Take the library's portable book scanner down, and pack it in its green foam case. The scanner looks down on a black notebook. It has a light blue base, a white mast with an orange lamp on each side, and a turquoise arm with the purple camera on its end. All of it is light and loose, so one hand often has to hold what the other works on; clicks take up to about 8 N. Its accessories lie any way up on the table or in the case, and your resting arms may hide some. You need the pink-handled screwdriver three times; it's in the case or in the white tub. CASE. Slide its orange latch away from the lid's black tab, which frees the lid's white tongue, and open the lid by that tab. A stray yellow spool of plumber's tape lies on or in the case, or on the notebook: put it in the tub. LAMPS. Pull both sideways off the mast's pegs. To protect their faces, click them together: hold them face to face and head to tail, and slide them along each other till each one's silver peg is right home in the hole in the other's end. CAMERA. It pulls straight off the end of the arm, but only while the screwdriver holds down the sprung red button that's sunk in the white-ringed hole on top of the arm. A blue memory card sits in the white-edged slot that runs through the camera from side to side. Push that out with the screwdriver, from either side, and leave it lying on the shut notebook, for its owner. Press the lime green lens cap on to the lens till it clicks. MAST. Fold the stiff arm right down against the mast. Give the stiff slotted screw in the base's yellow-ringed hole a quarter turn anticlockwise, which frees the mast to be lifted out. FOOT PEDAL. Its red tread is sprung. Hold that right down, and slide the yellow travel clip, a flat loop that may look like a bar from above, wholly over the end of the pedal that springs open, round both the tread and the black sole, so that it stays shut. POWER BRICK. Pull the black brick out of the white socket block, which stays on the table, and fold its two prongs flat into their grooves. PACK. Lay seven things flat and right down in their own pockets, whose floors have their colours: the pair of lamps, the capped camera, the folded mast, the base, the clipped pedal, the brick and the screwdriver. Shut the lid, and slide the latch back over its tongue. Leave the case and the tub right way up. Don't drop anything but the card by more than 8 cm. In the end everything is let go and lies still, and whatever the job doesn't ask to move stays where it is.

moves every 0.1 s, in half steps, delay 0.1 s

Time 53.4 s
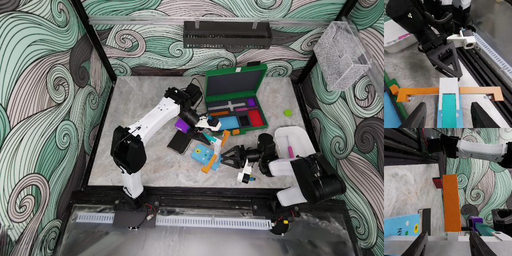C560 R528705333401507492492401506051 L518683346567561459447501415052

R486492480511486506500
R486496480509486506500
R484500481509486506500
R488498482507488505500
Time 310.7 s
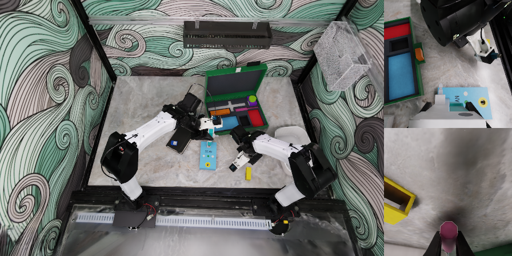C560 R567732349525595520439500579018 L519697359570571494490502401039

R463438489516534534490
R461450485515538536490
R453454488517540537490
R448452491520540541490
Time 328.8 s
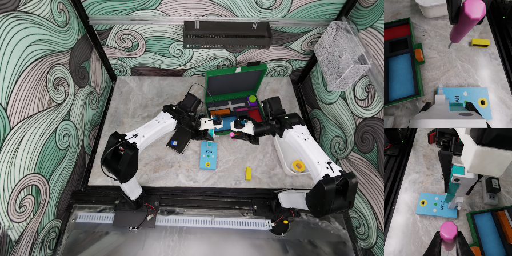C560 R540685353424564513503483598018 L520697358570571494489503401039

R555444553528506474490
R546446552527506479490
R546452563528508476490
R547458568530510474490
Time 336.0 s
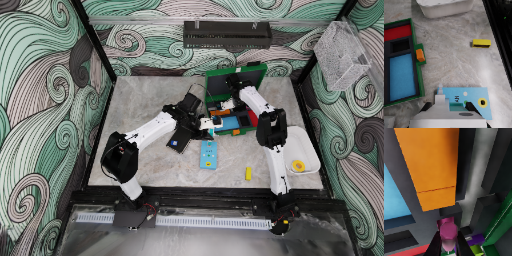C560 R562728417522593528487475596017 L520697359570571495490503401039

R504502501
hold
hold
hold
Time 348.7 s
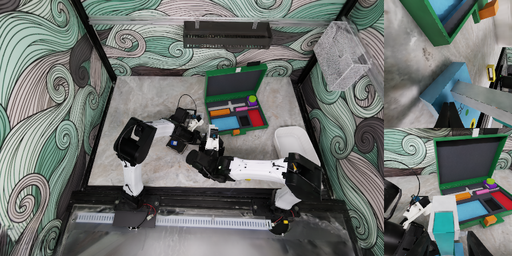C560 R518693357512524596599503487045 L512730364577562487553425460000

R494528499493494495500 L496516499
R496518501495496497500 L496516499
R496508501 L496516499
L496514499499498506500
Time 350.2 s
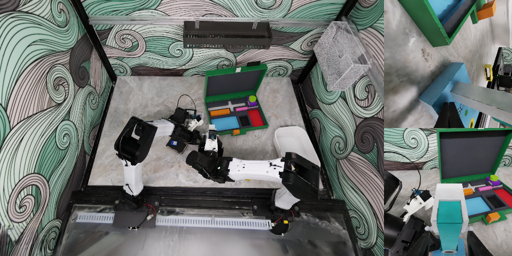C560 R517696357509527596599501490045 L512730364579559485550423461000

R502500500500500500462 L496512499499498506500
R502498500500500500482 L496512499499498506500
R500498500500500500492 L494512499499498506500
R500498500500500500492 L494512501499498506500
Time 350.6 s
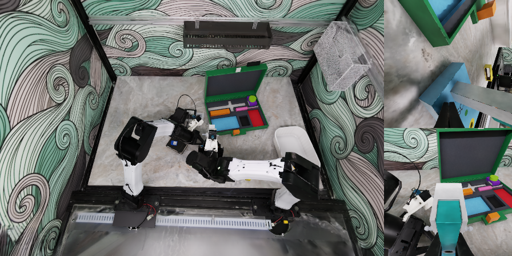C560 R517696357510527596599500490016 L512730364579559485550423461000

R500498500500500500492 L494512501499498506500
L494512501499498506500
L494512501499498506500
L494512501499498506500
L494512499499498506500
L494512499499498506500
L496512499499498506500
L496512499499498506500
L494512501499498506500
L494512501499498506500
L494512501499498506500
L494512499499498506500
L494512501499498506500
L494512501499498506500
R501496506496500501490 L494512499499498506500
R502492510492500501490 L494512499499498506500
R502484510494500501490 L494512499499498506500
R501478506 L494512499499498506500
R500470502 L494512499499498506500
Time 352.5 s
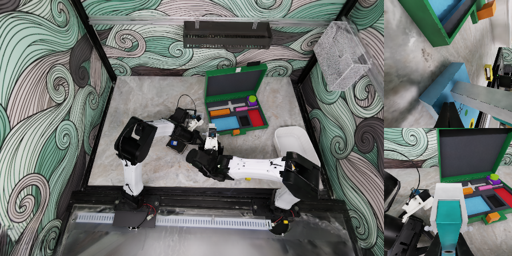C560 R517696358510530595600500490016 L512730364579559485550423461000

R502460502 L494512499499498506500
R502448500 L494512499499498506500
R502440500 L494512499499498506500
R504446499 L494512499499498506500
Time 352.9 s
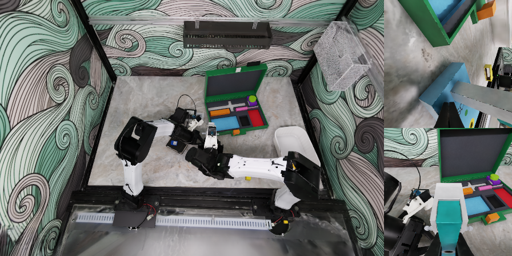C560 R517694359510531595600499490016 L512730364579559485550423461000

R504458499 L494512501499498506500
R504468499 L494512501499498506500
R504470499 L494512501499498506500
R504470499 L494512501499498506500
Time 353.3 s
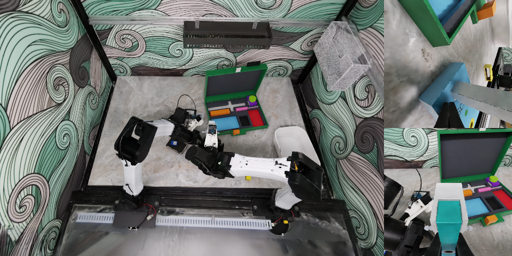C560 R517692359509531594600499490016 L512730364579559485550423461000

R504470499 L494512499499498506500
R502474500 L494512499499498506500
R500480502 L494512501499498506500
R498486502 L494512501499498506500
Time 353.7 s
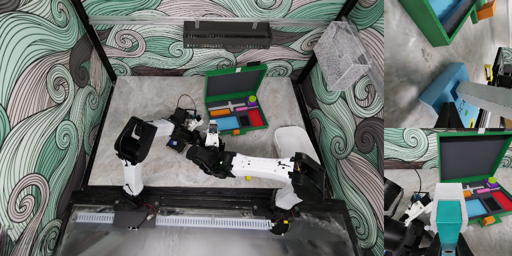C560 R518690358509531595600498491016 L512730364579559485550423461000

R498490502 L494512501499498506500
R498492502 L494512499499498506500
R498492502 L494512501499498506500
R498494502 L494512501499498506500
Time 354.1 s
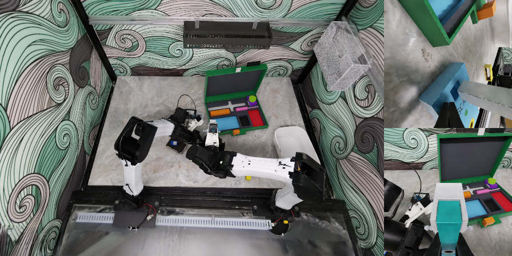C560 R518689358510531595600498490016 L512730364579559485550423461000

R498494502 L494512501499498506500
R498496502 L494512501499498506500
L494512501499498506500
L496512499499498506500
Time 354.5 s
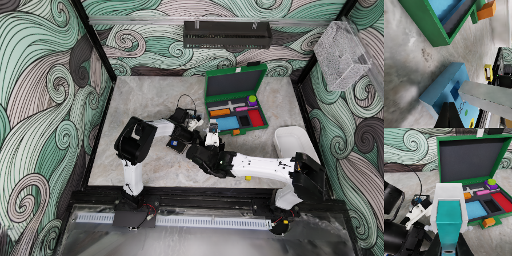C560 R518688359510530595599500490016 L512730364579559485550423461000

L496512499499498506500
L494512501499498506500
L494512501499498506500
R513470506498502502490 L493484503497496507500
R527438511499504506490 L493454503497496507500
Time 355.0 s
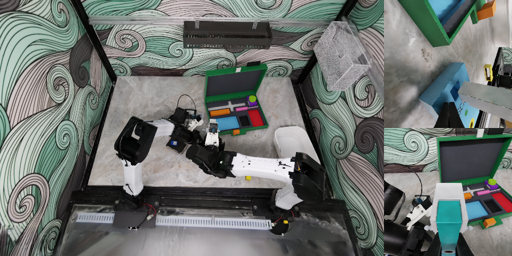C560 R518688359510529595599501490016 L512730364579559485550423461000

R544420516498506511490 L486448513492488510514
R555422520496506513490 L483442519487480508513
R558442518494504509490 L482436526485474507510
R535480512490498500490 L484444525490478502500
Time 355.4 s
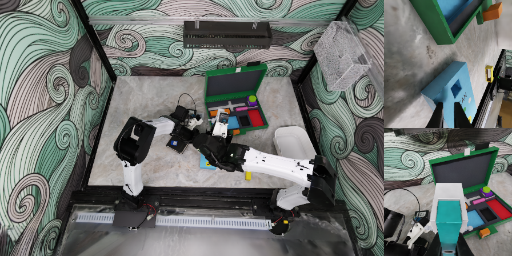C560 R525672362513526596598512484016 L510729365575564485558425468012

R529488513488496500490 L489438528490478500500
R530484517487496505490 L496424533491478494500
R539468523488498510490 L499416541492476491500
R530474517490498510490 L505418536496482489500
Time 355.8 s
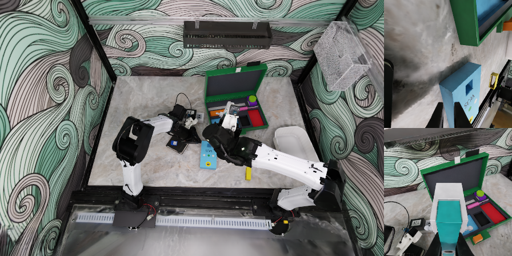C560 R533666365516528595597515480016 L506730367570570488568429482012

R530474519488496514490 L504418534496480489521
R533482522486494515490 L502418534494478491521
R540480529485496519490 L499416539492474491511
R526486522486496515490 L504416534496480489500
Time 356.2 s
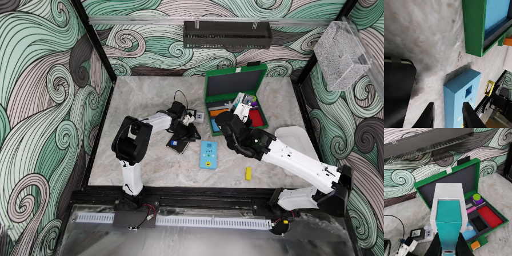C560 R541658370518530594594523475016 L504729371568572491572431495033

R523486524487494519490 L502418534496478489500
R526490530484494523490 L500420535494476491500
R531492537483494528490 L499418539492474491500
R541494545482498536490 L494416546489470494500
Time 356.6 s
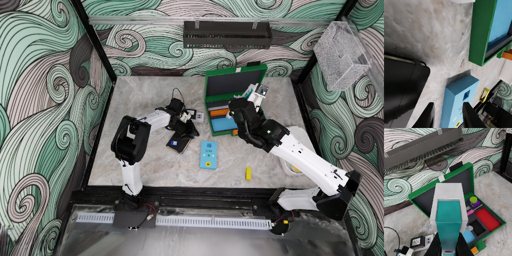C560 R550652375519534592590530470016 L501727374566575494575434508033

R534506549479494542490 L492418546487466494500
R514520540480492536490 L494428536489472494500
R505538548476490537490 L492438534483468495523
R502552557471490542490 L489442537479466498523
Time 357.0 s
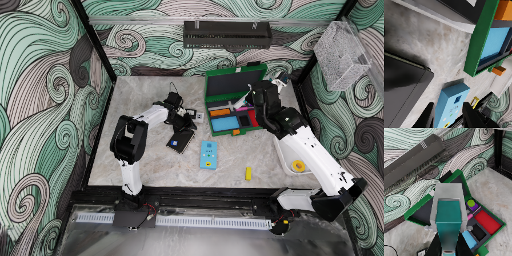C560 R563647381519540590582544463016 L499722380564577499575438523038

R504564566468492549490 L486442547477460498512
R507572568469494553490 L483448548476456500500
R491584563467492553490 L481452542474456501500
R481592563468492555490 L483456540472456501500
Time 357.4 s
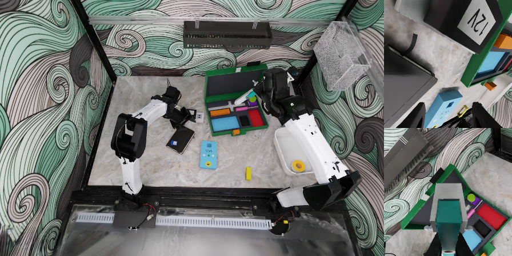C560 R570652391515553584571553454016 L495720387559581502572446544055

R470574546474490544490 L491456528479468498500
R469574542476492543490 L489458528479468498519
R470576544474494546490 L489458527479466498519
R471564542479494541490 L493456526483470497510
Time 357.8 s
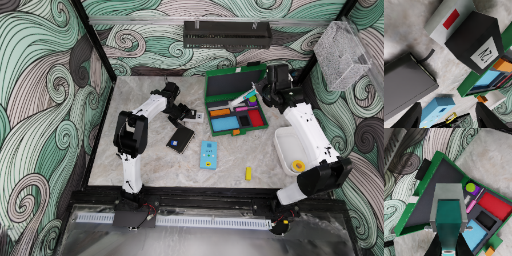C560 R572663398506564576560559446016 L492720392553585502566457561069

R472578544475496539490 L491458528483468497500
R469588542473498542490 L489458528481468497500
R467580539475498539490 L491460528483470497500
R465588541473498540490 L489462528483468497500
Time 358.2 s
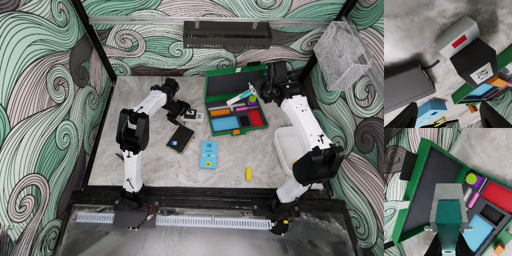C560 R572672404499572570550561438016 L489720396549587502558465574073

R463590540473500540490 L488464525481466497500
R462584538475500539490 L490462524483468497500
R462592536473500540490 L490464524481468497500
R460596536471500540490 L488466525481468497500
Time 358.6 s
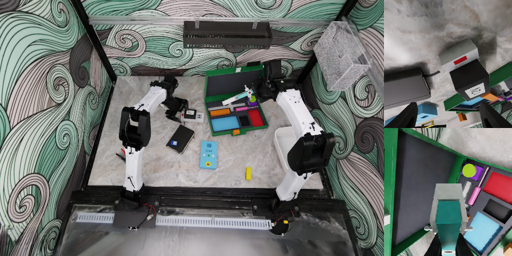C560 R570683410492578562540559430016 L486721401544590502548475584073

R458594534471500540490 L488466525481468497500
R453598531469502538490 L488468521482468499500
R450602528467502539490 L487468519480466500500
R449600524467502539490 L489468518482468499500
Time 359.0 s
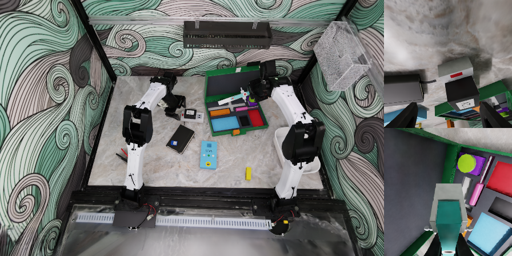C560 R568695417485583554531555423016 L483722406540592500537484592073

R457580512474500533490 L494468509485474497500
R462574505475500529490 L493470507483474497500
R466566504477500527490 L491470508483474495500
R467564508478500524490 L492470514485474495500
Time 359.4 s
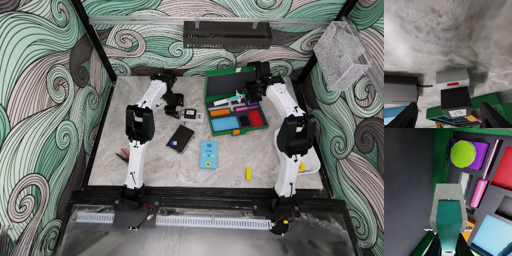C560 R565704421479586547524551417016 L481723409536593497527492596073

R468568504478498522490 L491470508485476495500
R473562495479498520490 L496468501489480494500
R472556493481496518490 L501464496493486493500
R472550493483496517490 L506462491495490493500
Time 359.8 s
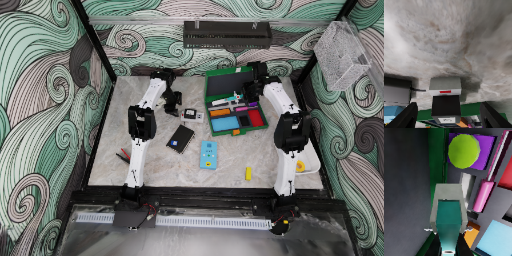C560 R564709423477587544521548415016 L479725412534594496518498598073

R473548495483496517490 L509460494498492490500
R472552493483496517490 L509462496498494490500
R470554491483496515490 L509462496500494490500
R470554491483494515490 L510464498500496490500
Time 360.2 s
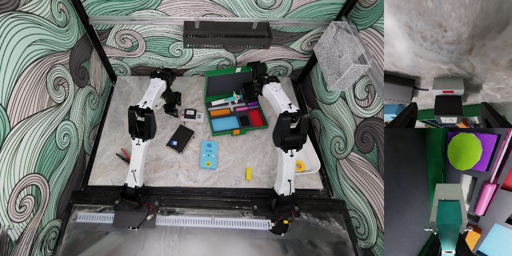C560 R563712424477587543520547414016 L479724411534594495516500599073

R472548491485496515490 L508472499500496490500
R475542488485496515490 L506474499500498492500
R475538486485496515490 L504482501
R475538486485496515490 L502484502
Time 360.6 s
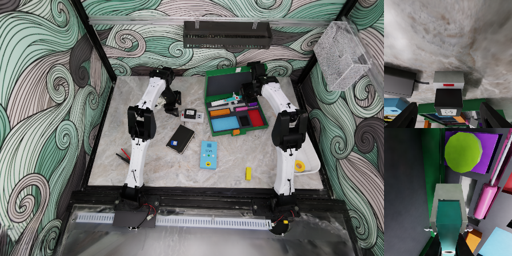C560 R563713425477588542520547414016 L479722411537593494514501599074

R475538486485496515490 L502488502
R477538484485496515490 L500492500
R479536484486496513490 L500494502
R483522487490496512490 L500494502
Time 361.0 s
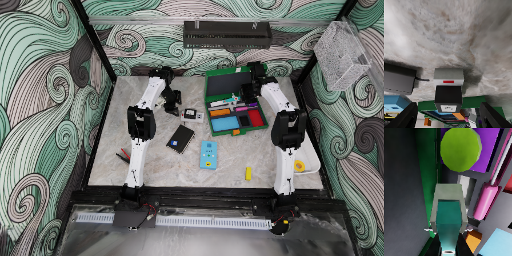C560 R562716425475588539519545413016 L480721411538592494514501599074

R488508490496496509490 L500494502
R493502493497498505490 L500494502
R495504495 L500494502
R499504496 L500496502
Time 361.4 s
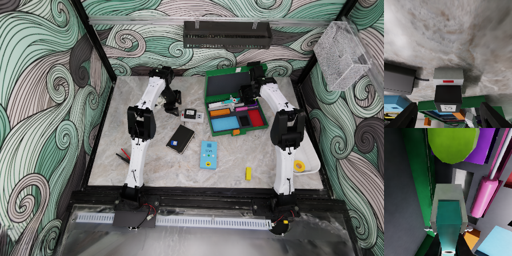C560 R560717424470588536519543412016 L480721411538592494514500599074

R502504498
R504504499
R502502500
R502502498
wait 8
R506504501
R513508502498504500490
R511510502
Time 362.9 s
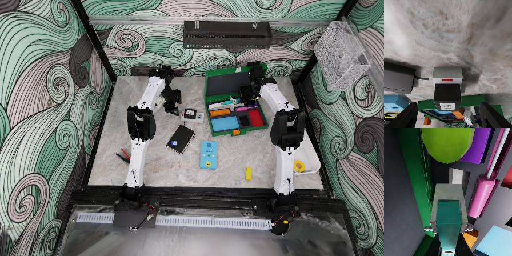C560 R560718423470589535519542411016 L480720411538592495514500599074

R505510505498502500490
R501514504
R494518503496500499490
R495516505
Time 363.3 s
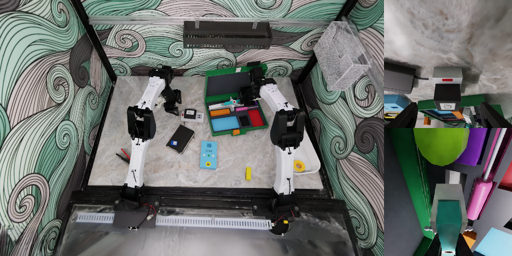C560 R560720423470589534518540410016 L480720411538592495514500599074

R497512507
R501504508
R501502508
R499502506
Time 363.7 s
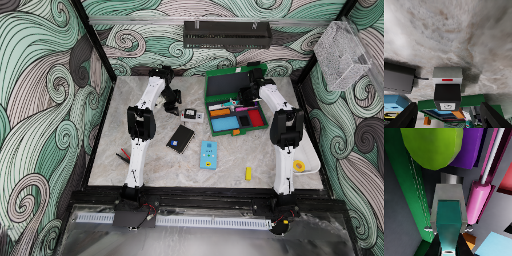C560 R560722423470590533517539410016 L480720411538592495514500599074

R499502506
R499502506
R501500508
R501500506
R499500504
R500494502
R500492502
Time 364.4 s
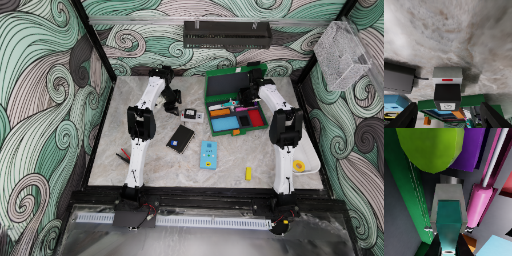C560 R560723423470590532517538409016 L480720411538592495514500599074

R500492502
R500492502
R500492502
R498494502500500500490
R496496503
R494498503
R490506500
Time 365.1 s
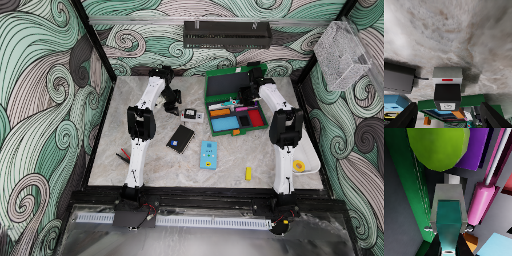C560 R560721424471590534517539410016 L480720411538592495514500599074

R495514497495500505490
R498516498493500507490
R500518498493500507490
R500518498493500507490
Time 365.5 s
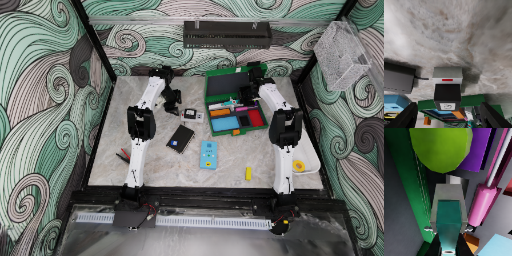C560 R560722424471590533517539410016 L480720411538592495514500599074

R495514497495500507490
R495512497495500507490
R495512495495500507490
R495512495495500507490
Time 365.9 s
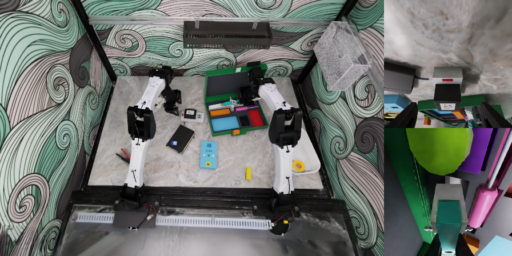C560 R560722424470590533517539409016 L480720411538592495514500599074

R495512495495500507490
R495512495495500507490
R495512497495500505490
R495512497
R495510497
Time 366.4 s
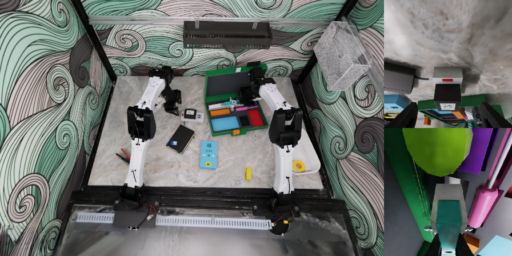C560 R560722425468589532516538409016 L480720411538592495514500599074

R499510494
R499500496
R500492498
R500490500
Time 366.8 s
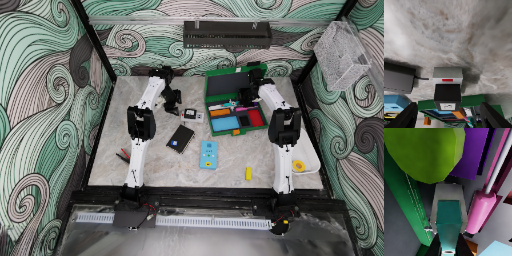C560 R560725424468590530516536408016 L480720411538592495514500599074

R500490500
R500490500
R500492500
R500492500
R500492500
R500492500
R500492500
R500492500502500502490
R498494498503500504490
R498496498501500506490
R498494500501498506490
R498496500499498506490
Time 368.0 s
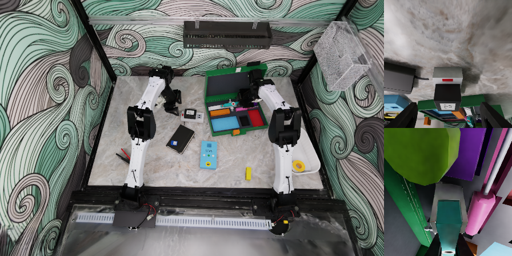C560 R560726424467590530516536408016 L480720411538592495514500599074

R498500500499498506490
R500498502499500506490
hold
hold
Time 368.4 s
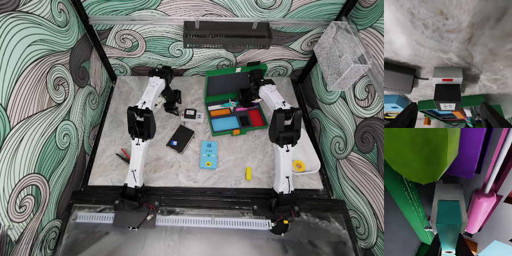C560 R560725424465589529515536408016 L480720411538592495514500599074

hold
hold
R500504502
R500506502
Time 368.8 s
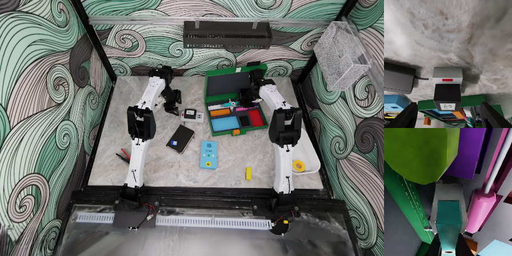C560 R560725424464589529515536408016 L480720411538592495514500599074

R500508502500498500520
R500508502500498500520
R500508502500500500516
R504508501
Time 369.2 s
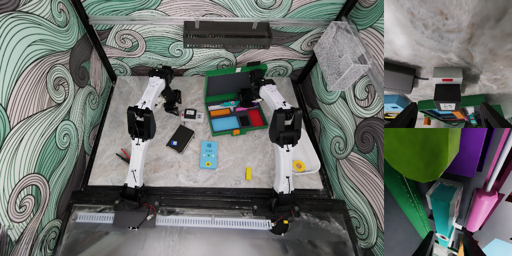C560 R559725424463588529514537408035 L480720411538592495514500599074

R505510503
R507510503
R512496498
R515484491
R520470486
R521458482
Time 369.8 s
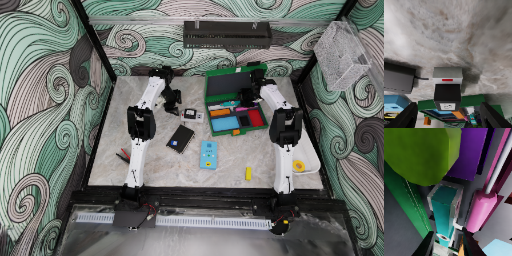C560 R560725424463588529514536408035 L480720411538592495514500599074

R515458483
R508464488
R500474492
R499480492
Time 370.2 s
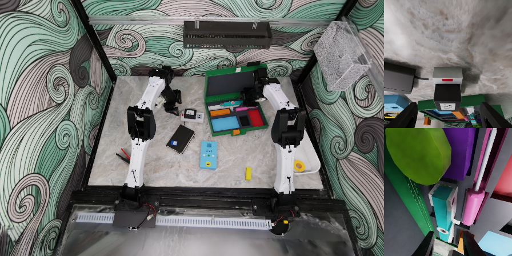C560 R563722423463588529512536407035 L480720411538592495514500599074

R499482494
R499480494
R499482496
R500484498
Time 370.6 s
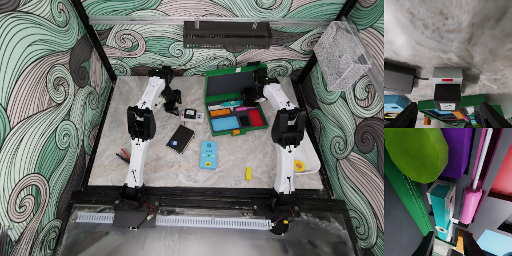C560 R563721422463589528513535407035 L480720411538592495514500599074

R500490500
hold
hold
R500504500
